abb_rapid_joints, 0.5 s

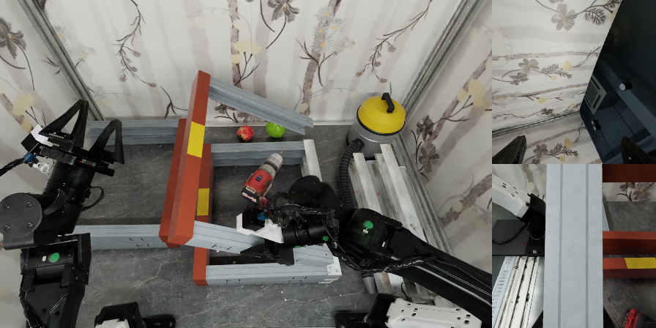R joints 53 66 60 -31 -28 -22, 136 17 276, 2 85 -53, 100 -1 2, 33. L joints 8 44 51 20 24 -106, 279 266 509, 86 -32 40, -36 19 91, 84. Camera -81 20 876, 57 -1 -82, -2 -100 -1
T_ROB_R: MoveAbsJ [53.2,65.7,60.2,-31.2,-28.5,-22.1], vmax, fine, tool0;
T_ROB_R: g_MoveTo 33.4;
T_ROB_L: MoveAbsJ [7.6,44.1,51.1,20.4,24.4,-106.2], vmax, fine, tool0;
T_ROB_L: g_MoveTo 84.4;

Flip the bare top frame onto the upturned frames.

T_ROB_R: MoveAbsJ [46.9,57.2,47.2,8.7,-46.6,-10.1], vmax, fine, tool0;
T_ROB_R: g_MoveTo 0.0;
T_ROB_L: MoveAbsJ [-2.3,42.7,51.2,19.2,25.8,-106.9], vmax, fine, tool0;
T_ROB_L: g_MoveTo 84.2;
